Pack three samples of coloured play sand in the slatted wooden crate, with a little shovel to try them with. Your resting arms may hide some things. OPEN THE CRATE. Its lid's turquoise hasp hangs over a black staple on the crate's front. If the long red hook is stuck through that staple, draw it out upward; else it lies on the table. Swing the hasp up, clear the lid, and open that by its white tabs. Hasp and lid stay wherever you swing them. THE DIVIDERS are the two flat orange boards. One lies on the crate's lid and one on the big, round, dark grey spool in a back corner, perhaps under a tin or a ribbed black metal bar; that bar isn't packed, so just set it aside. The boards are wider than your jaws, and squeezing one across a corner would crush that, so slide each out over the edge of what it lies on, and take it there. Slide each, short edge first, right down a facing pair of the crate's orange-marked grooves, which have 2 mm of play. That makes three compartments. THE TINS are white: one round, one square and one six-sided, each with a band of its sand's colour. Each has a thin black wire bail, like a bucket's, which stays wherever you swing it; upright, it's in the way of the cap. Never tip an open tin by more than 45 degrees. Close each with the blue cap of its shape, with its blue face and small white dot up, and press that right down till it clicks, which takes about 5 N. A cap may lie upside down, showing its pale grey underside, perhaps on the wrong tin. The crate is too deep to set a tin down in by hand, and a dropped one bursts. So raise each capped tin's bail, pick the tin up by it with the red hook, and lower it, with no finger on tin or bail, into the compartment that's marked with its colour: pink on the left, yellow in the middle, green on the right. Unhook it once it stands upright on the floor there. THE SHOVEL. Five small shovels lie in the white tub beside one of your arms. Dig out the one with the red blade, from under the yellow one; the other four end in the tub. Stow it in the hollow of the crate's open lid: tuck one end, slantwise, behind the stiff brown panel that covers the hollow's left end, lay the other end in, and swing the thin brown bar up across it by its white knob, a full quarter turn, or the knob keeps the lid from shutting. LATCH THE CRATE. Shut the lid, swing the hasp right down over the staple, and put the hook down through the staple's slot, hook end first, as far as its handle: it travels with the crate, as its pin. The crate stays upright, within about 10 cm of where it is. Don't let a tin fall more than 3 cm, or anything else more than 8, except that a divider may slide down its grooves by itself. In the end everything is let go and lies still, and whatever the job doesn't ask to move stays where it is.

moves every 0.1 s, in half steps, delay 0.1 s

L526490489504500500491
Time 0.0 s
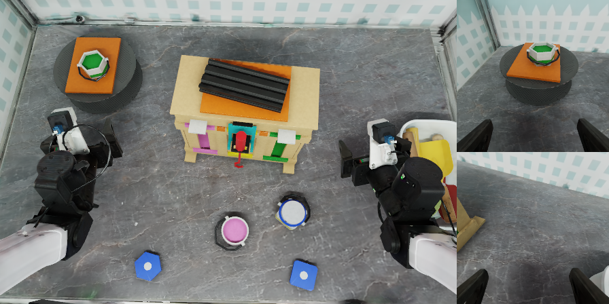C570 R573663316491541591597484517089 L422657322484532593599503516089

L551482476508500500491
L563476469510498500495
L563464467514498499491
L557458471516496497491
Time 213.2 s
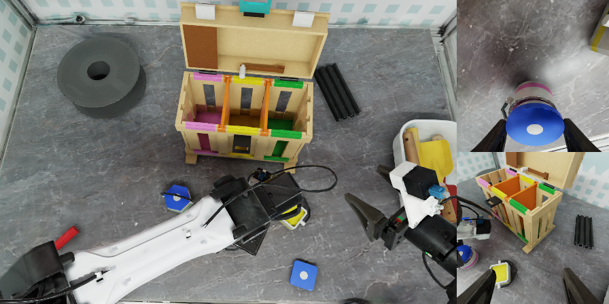C570 R557631283446540574580499559072 L502668268500600499588500452057

hold
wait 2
L500502500502502498500
L500506500
L500514500
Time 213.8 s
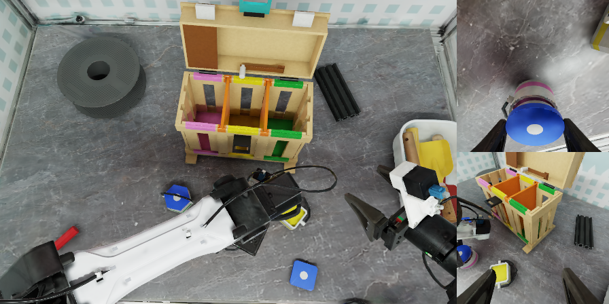C570 R557631283446540574580499559072 L502669268499600499588500452057

L500520502502500496500
L502524502
L502524502
L504520502
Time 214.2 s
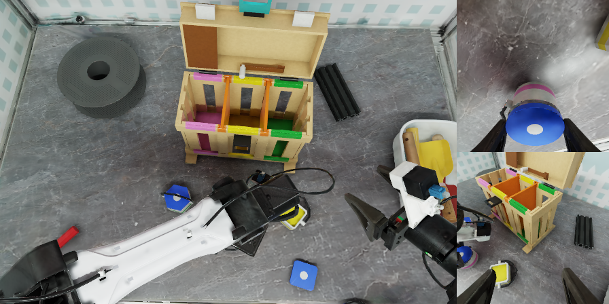C570 R557631283446540574580499559072 L501671268500600499587500451057

L500520500
L496520498
L490524494500500502500
L490526494
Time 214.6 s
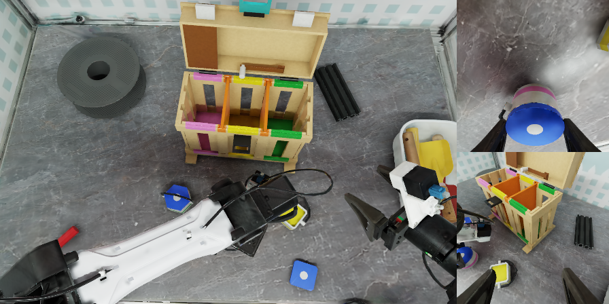C570 R557631283446540574580499559072 L501671268501600500587499451057

L490526494
L490526496
L490526496
L490524494
L490526494
L490526494
L490526496
L490526496
L496514496500500502490
L500502498
hold
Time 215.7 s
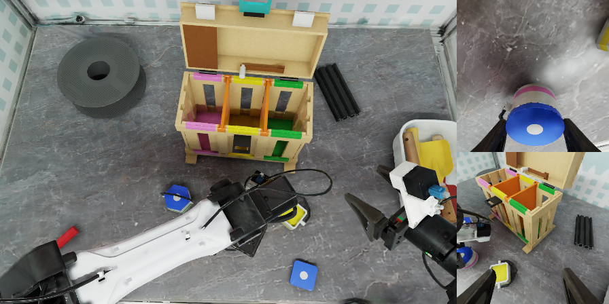C570 R557631283446540574580499559072 L501671268501600500587499451057

hold
L502502500500500498516
L502502500500500498516
L502502500500500498512
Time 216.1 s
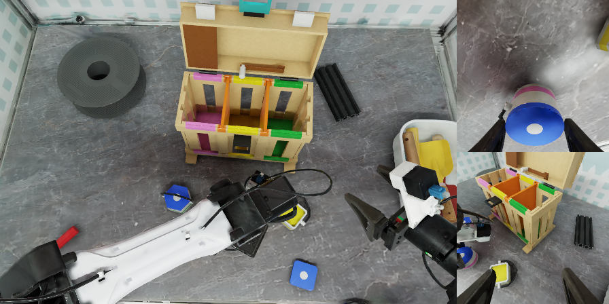C570 R557631283446540574580499559072 L501671268501600500587499451072

hold
hold
hold
hold
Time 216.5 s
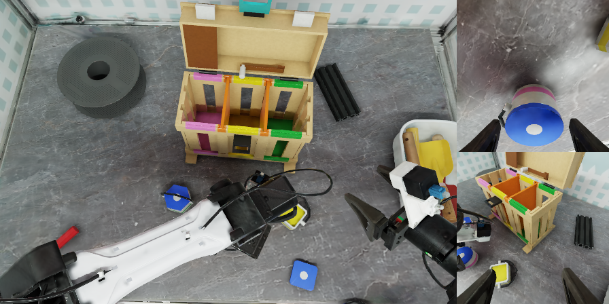C570 R557631283446540574580499559072 L502671268502600500587499451072

hold
hold
hold
hold
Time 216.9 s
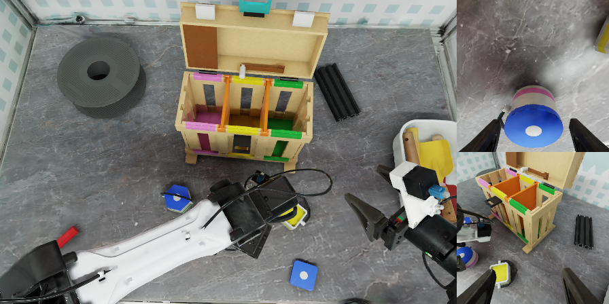C570 R557631283446540574580499559072 L502672268502600500587499451072

hold
hold
R494508498497514488500 L494470506508502498500
R488518495495526476500 L491442512514502493500
R469520489495530470500 L469426525525504485500
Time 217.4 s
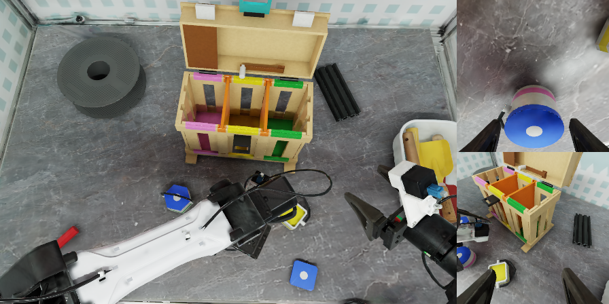C570 R554631283449543574581495558072 L502671268502600501587498451072

R473520489493536468500 L450418536537504476500
R496524496491536474500 L451436534535504480500
R502528500491538474500 L452444542537504478500
R496524498495538474500 L454448544539506476500
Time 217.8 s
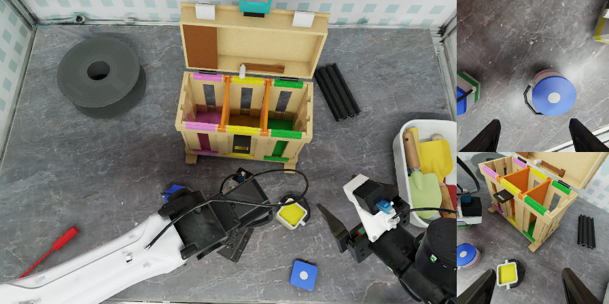C570 R546633279460549578584484553072 L493661269512598513586497448072

R486518495497528478500 L456456536535506480500
R480524493497528480500 L460448538535506480500
R480528493499528480500 L468448537535506478500
R457534482499522478500 L458452536535506478500
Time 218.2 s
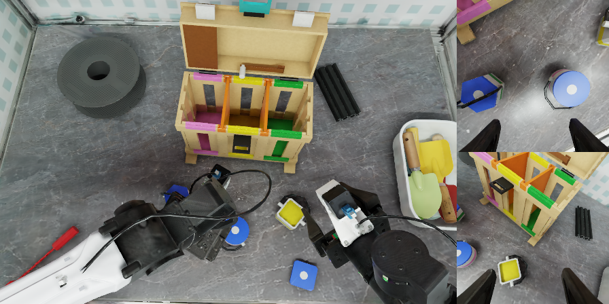C570 R537637276468555577583477550072 L484657272521595525584496445072

R475524489501520484500 L469460529529504483500
R478524493501522482500 L473456531529504483500
R476526491501522480500 L473456531531504483500
R453532480499516478500 L461454530531504481500
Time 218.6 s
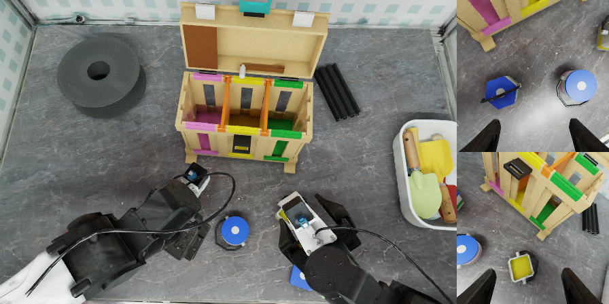C570 R529643273477560577582469548072 L476654274528590534582496443072

R465532484499514480500 L471454525529504483500
R473536483499516478500 L475452527529508481500
R469532481501518478500 L475454527529510479500
R455538476499516472500 L465454526531510477500
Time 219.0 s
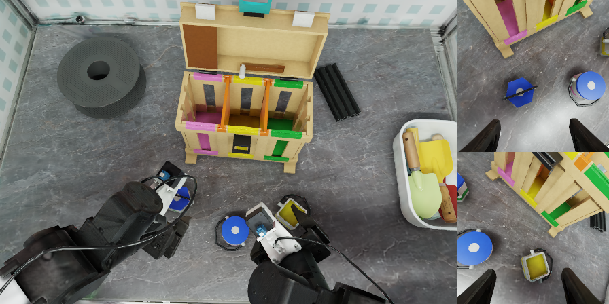C570 R519650269486565575579461548072 L469650277534583544582497443072

R469536479501514474500 L479452521529510479500
R475536481501514474500 L481448521531512479500
R473536481503516472500 L479448523531512479500
R459542478501514468500 L467448525533510477500
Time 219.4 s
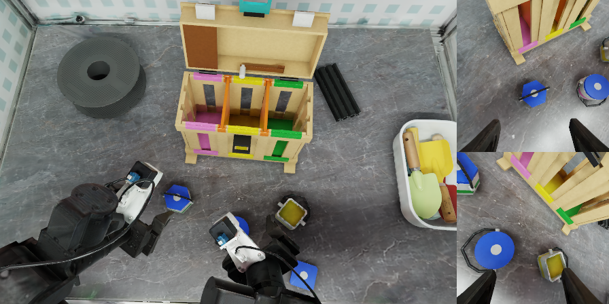C570 R507658265498569572575453546072 L460645279541574554581497442072

R473536479503512470500 L481450519529512479500
R479534481503512470500 L485448519531516479500
R477532481505512468500 L483446519533518479500
R469536479505510468500 L477444519535516478500
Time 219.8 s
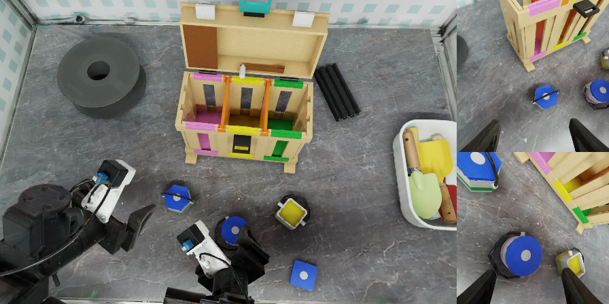C570 R499663263506570571573449544072 L454642281546566559581496441072

R479536479505508468500 L485442517535516480500
R507520488505506472500 L491444514533518482500
R524504495505504478500 L491448514531516485500
R532496499505504480500 L489452513529514487500
